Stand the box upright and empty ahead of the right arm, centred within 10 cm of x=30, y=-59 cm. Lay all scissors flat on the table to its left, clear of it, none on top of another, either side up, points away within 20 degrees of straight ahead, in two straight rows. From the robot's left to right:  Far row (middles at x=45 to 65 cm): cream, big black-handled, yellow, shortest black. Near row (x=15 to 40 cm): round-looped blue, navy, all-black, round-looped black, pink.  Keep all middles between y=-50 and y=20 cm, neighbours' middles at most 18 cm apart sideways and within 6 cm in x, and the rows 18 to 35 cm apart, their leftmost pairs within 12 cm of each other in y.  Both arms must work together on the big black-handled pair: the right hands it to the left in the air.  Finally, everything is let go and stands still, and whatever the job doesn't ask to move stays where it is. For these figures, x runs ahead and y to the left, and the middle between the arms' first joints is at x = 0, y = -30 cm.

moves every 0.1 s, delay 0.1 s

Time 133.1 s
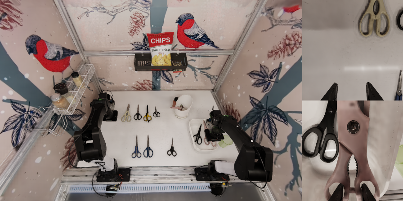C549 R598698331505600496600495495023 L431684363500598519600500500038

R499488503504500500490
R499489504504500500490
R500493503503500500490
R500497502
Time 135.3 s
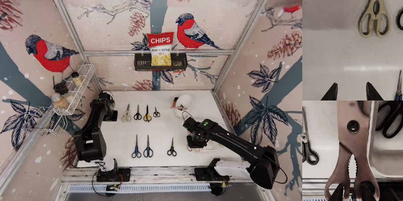C549 R563692318502600501600498502023 L431684363500598519600500500038

R479538494500506500490
R485539497501505501490
R491532500501504501490
R495528502502503501490
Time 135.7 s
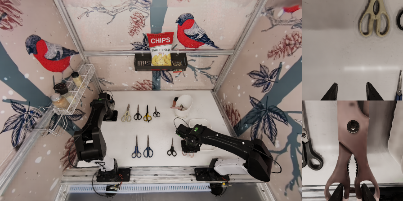C549 R557701315503600499600497499023 L431684363500598519600500500038

R496525503
R499526502
R501524501
R501518501
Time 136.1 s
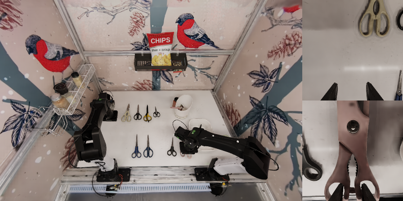C549 R556708315501600500600499497023 L431684363500598519600500500038

R502515501
R502515500
R504517499
R505516498
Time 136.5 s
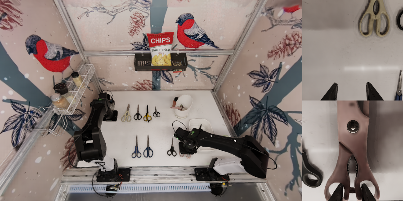C549 R555710316500600501600500497023 L431684363500598519600500500038

R505515498
R505515498
R505513498
R505511498
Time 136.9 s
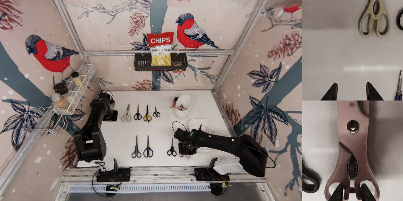C549 R555713316500600501600500497023 L431684363500598519600500500038

R505509498
R505508498
R506508497
R506508497
